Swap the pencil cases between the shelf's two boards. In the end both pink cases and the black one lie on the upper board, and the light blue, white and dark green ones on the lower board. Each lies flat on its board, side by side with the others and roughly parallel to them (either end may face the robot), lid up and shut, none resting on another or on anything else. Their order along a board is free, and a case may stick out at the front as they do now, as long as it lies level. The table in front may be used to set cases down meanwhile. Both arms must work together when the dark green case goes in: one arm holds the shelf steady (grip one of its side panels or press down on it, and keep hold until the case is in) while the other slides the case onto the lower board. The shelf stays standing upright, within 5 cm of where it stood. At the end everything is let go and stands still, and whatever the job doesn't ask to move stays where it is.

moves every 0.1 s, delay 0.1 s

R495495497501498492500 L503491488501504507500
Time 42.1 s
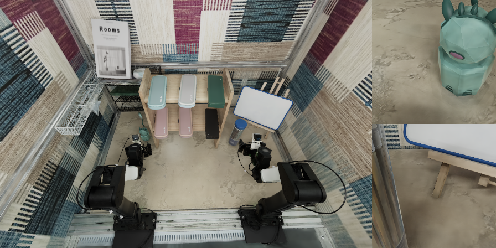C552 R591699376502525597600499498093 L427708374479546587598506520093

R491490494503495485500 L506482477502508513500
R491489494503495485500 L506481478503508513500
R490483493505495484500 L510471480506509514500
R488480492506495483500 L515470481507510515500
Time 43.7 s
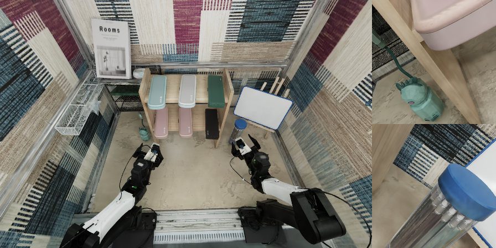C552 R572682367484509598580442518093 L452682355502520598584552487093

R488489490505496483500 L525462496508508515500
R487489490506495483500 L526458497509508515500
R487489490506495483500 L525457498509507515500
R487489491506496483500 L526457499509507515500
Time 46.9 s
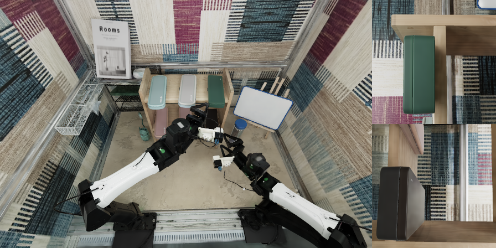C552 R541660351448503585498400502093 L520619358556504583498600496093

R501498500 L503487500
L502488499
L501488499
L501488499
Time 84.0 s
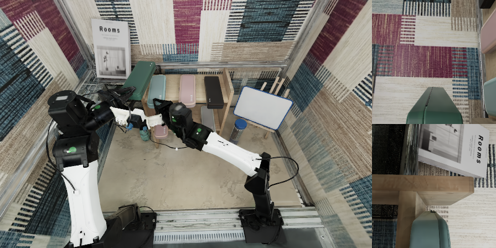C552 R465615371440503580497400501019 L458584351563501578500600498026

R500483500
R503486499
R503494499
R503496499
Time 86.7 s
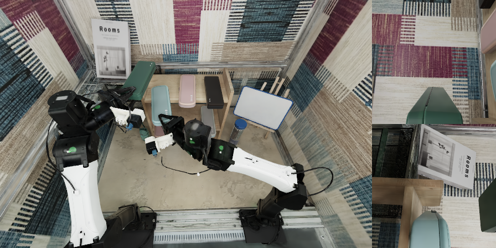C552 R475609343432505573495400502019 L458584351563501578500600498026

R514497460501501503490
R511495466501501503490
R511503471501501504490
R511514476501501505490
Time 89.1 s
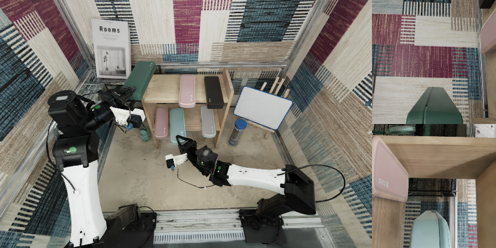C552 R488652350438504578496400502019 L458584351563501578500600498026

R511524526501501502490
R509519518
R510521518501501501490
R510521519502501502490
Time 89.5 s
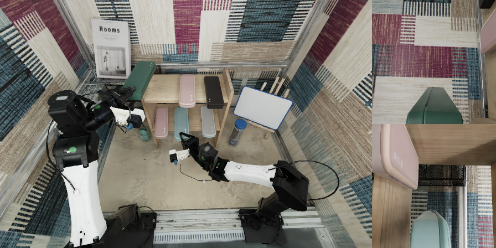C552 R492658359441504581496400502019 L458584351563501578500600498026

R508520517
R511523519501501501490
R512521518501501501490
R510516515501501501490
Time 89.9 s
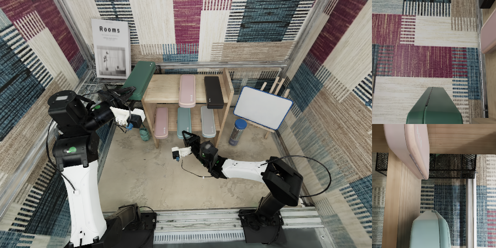C552 R494665365443503582497400502019 L458584351563501578500600498026

R509516513
R505512505
R502508499
R501505496501499501540
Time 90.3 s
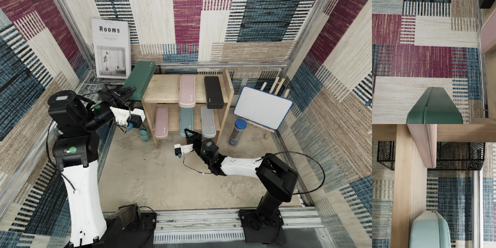C552 R497668371445503583497400502019 L458584351563501578500600498026

R501505495500499500540
R501507495500499500540
R502509496499499499536
R502509497499500499531
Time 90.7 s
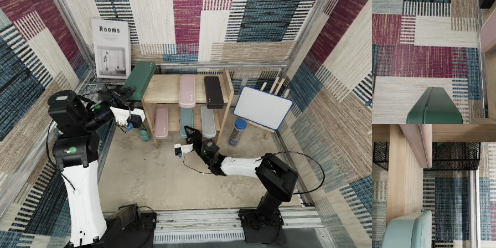C552 R497667370444501583499400501070 L458584351563501578500600498026

R501507498499500499515
R500503498
R500502500
R500502500
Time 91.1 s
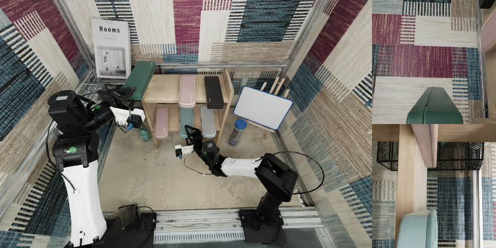C552 R497669370444502583498400501092 L458584351563501578500600498026

R488505492
R476508484
R477508485499500499500
R473498484500499500500
R475484487501500502500
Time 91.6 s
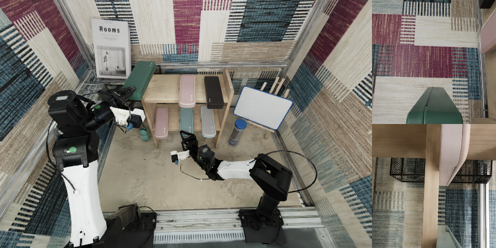C552 R491674364441505581495400503092 L458584351563501578500600498026

R473480487502500502500
R475486487
R479494489500499499500
R484497493
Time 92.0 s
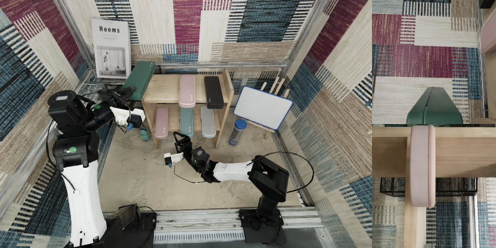C552 R483669359439501579499400501092 L458584351563501578500600498026

R487496495499500498500
R487494495
R488494495
R489495496500500499500
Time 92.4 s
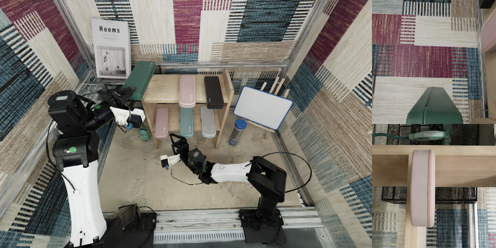C552 R479668357437502578498400501092 L458584351563501578500600498026

R490497496
R491496497
R490495497
R492495498
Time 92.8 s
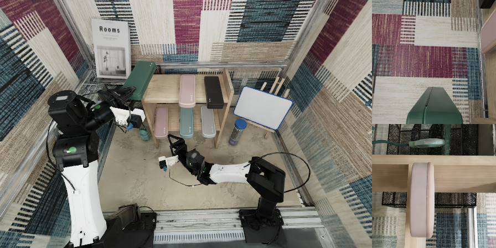C552 R477668355437502577498400501092 L458584351563501578500600498026

R495495500
R497497501
R497497502
R497496501
R497497501
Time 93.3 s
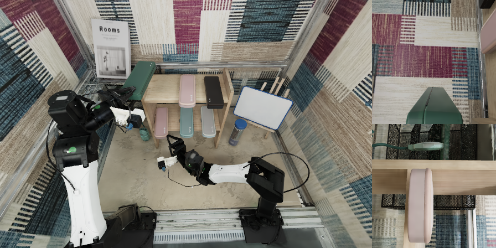C552 R476667355437502577498400501092 L458584351563501578500600498026

R498497501
hold
hold
hold
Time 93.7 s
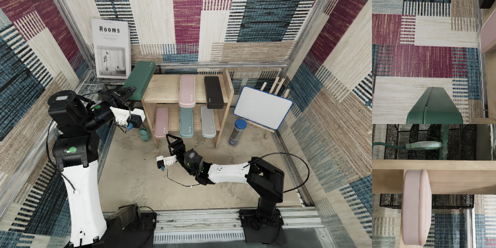C552 R475667355437502578498400501092 L458584351563501578500600498026

hold
hold
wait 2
R491500507500498500500
R483502516
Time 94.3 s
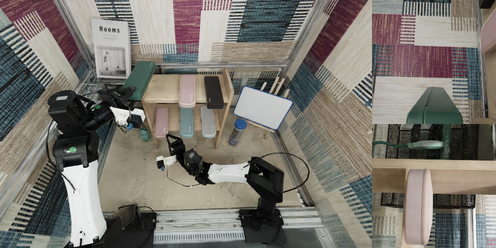C552 R475667355438503578497400501092 L458584351563501578500600498026

R478504523
R479507525
R488507518
R490505515
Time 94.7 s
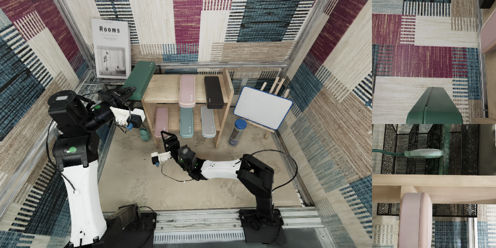C552 R468667361438502578498400501092 L458584351563501578500600498026

R490504513
R491502512
R492505510
R494505511
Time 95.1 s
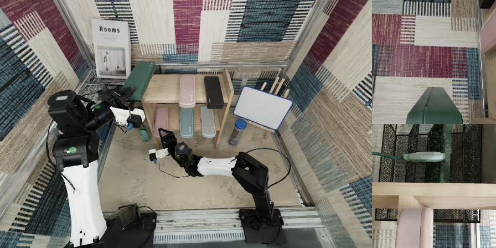C552 R465668365437502578498400501092 L458584351563501578500600498026

R495504509500499500460
R497503506500499500460
R500503503500499500460
R500501502500499500460
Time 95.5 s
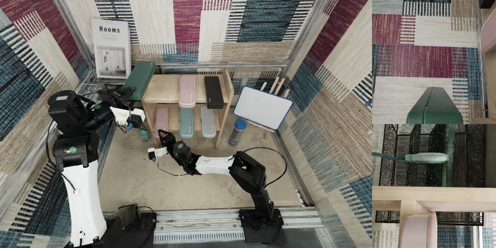C552 R463669367437502578497400501049 L458584351563501578500600498026

R500501502500499500460
R501501502500499500475
R500500502500499500482
R500500502500499500482
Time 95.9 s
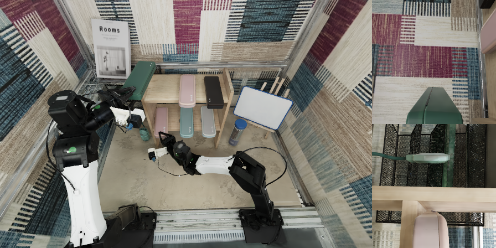C552 R463669367437503578497400501019 L458584351563501578500600498026

R500500501500499500482
R500491500
R500482500
R500483499
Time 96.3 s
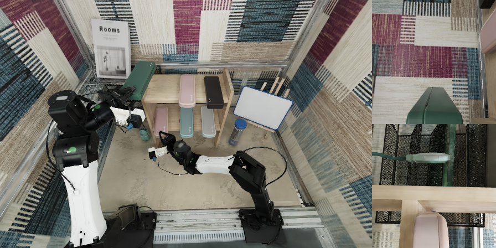C552 R463669368437503577496400501019 L458584351563501578500600498026

R501484499
R501485497
R502485497
R502485497
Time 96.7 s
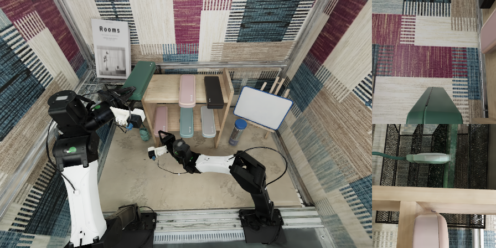C552 R463669368437504578495400502019 L458584351563501578500600498026

R502485497
R502485497
R502486498
R502487499501500503490
R502488500501500503490
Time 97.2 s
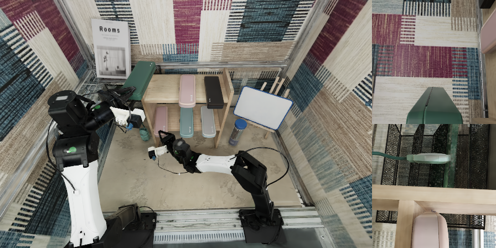C552 R463668368437505577494400502019 L458584351563501578500600498026

R501491500501500503490
R500494500
R500497500
R500497500
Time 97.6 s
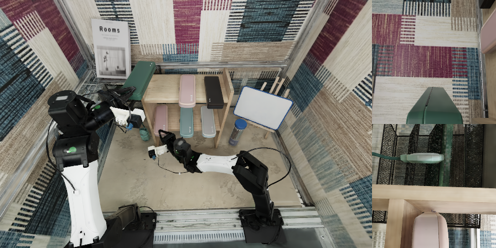C552 R464666368436504577496400502019 L458584351563501578500600498026

R500497501
R500497500
R500498500
hold
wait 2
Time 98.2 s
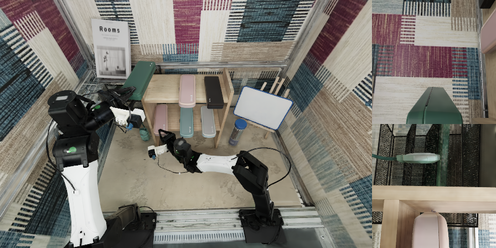C552 R464665368436503577497400501019 L458584351563501578500600498026

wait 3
R508493490500504499490
R515484479500507499490
R522472463499508498490
R523468449499507497490
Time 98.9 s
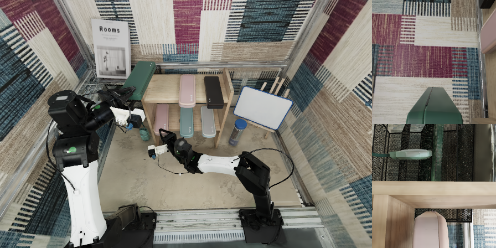C552 R465660365438501579499400500019 L458584351563501578500600498026

R522470443498506496490
R521478445498506494490
R516487448497505491490
R512491449497504489490
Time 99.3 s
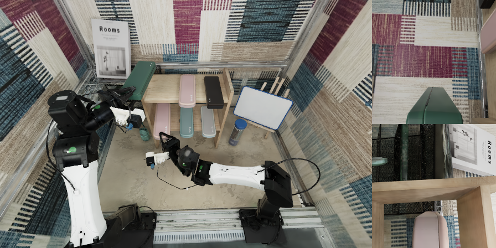C552 R470640345439495579506400498019 L458584351563501578500600498026

R507489450497502488490
R503482450498501489490
R502465461499499490490
R503454470500497491490
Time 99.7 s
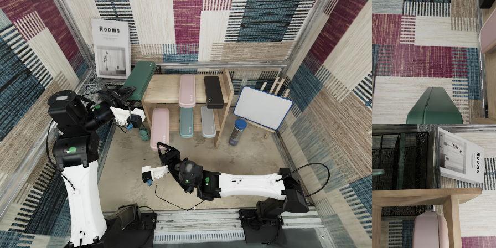C552 R470630326436498577503400500019 L458584351563501578500600498026

R505450494500497492490
R505452510501497491490
R503475527501498490490
R498498537500499488490
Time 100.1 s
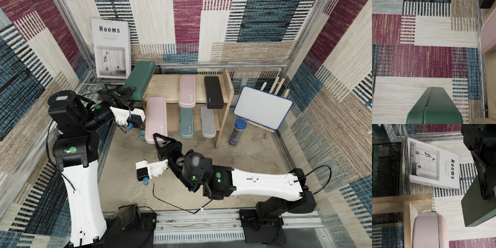C552 R473605323434494575509400500019 L458584351563501578500600498026

R490519541500499485490
R483528528499498485490
R479531528499498487490
R480532531499499488490
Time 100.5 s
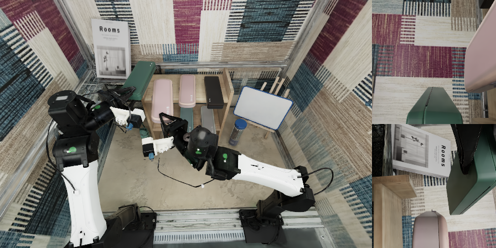C552 R477600337437494577507400499019 L458584351563501578500600498026

R481529539499500489490
R484527534499500490490
R484527535499501492490
R482528536499501492490
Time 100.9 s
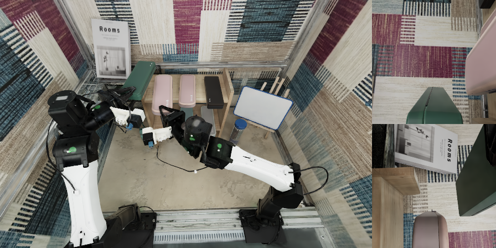C552 R476602348439496579504400499019 L458584351563501578500600498026

R480528539498502493490
R478532540498502493490
R480535538497502493490
R480536531497501493490
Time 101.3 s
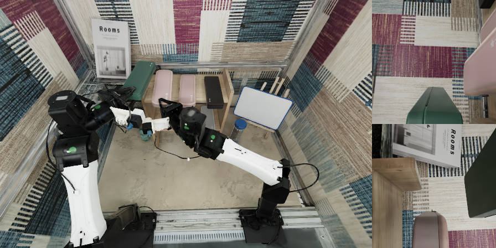C552 R473604359442497581504400498019 L458584351563501578500600498026

R482531519497500493490
R483529516497500494490
R484527515498500495490
R484528516498500495490
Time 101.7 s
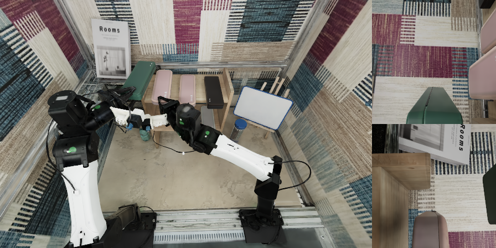C552 R471607365443498582502400499019 L458584351563501578500600498026

R484530517497500495490
R485528515498500495490
R485526513498500495490
R486525512498500496490
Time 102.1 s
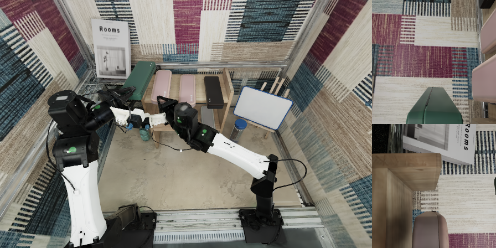C552 R470610369444499583501400499019 L458584351563501578500600498026

R485524513498500496490
R486526513498500496490
R487525511498500496540
R488524508498500496540
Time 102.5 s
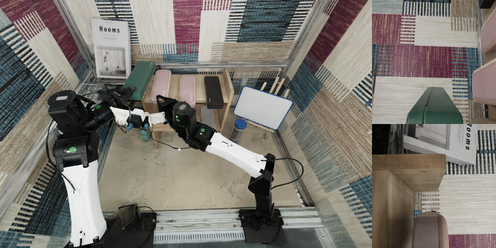C552 R469610371444499583501400499023 L458584351563501578500600498026

R488522507498500496540
R488524507498499495536
R488525507497500495531
R488526507497500495514
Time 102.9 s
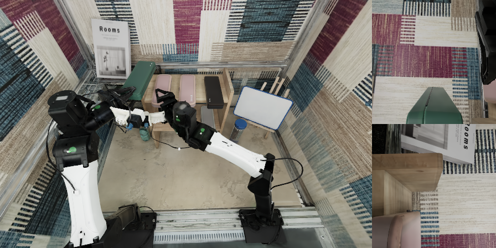C552 R469610371444498583502400499085 L458584351563501578500600498026

R489525506497500494500
R493520504498500495500
R497511502499500497500
R501504500
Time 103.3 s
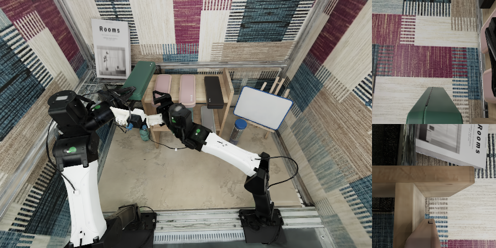C552 R466615372444501583499400501092 L458584351563501578500600498026

R501503500
R501503500
R501503499
R501503499
hold
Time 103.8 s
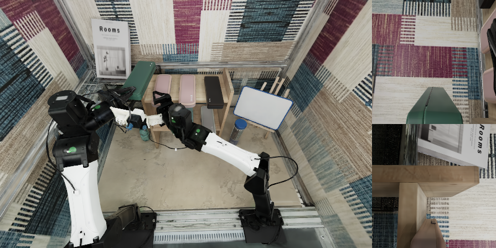C552 R466617373444502583498400501092 L458584351563501578500600498026

R502497499
R502495498
R502495499
R502495499
R502495499
R502495499
R502496499
R512499494497503508500
R522502489495506515500
